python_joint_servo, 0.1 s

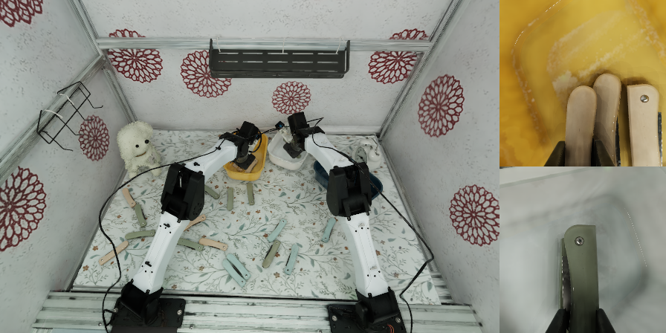R joints 15 149 133 -44 10 -29, 614 -158 54, 59 -3 -81, 54 -73 42, 25. L joints -27 149 132 -48 -17 13, 553 70 35, 50 4 -86, -51 -80 -33, 22. Camera -102 6 792, 63 3 -77, 3 -100 -1
right.servo_j([0.269, 2.592, 2.319, -0.768, 0.178, -0.514])
right.gripper.move(0.025)
left.servo_j([-0.469, 2.594, 2.296, -0.835, -0.305, 0.221])
left.gripper.move(0.022)

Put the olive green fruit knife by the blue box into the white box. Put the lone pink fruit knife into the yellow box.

right.servo_j([0.274, 2.601, 2.285, -0.667, 0.200, -0.514])
right.gripper.move(0.000)
left.servo_j([-0.478, 2.584, 2.286, -0.746, -0.324, 0.238])
left.gripper.move(0.000)
